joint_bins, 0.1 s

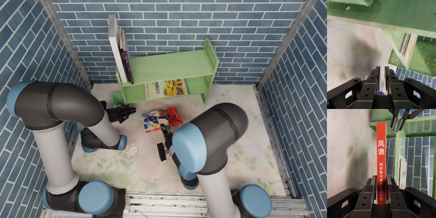R joints -144 -58 149 -249 -100 -84, 337 54 144, 85 40 -36, 34 11 93, 13. L joints -185 -60 144 -228 -135 -73, 451 227 131, 52 -75 -41, 37 -23 90, 9. Camera -113 29 1000, 55 3 -83, 2 -100 -2

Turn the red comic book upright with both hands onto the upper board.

134 129 123 132 117 131 0 130 132 126 123 124 126 129
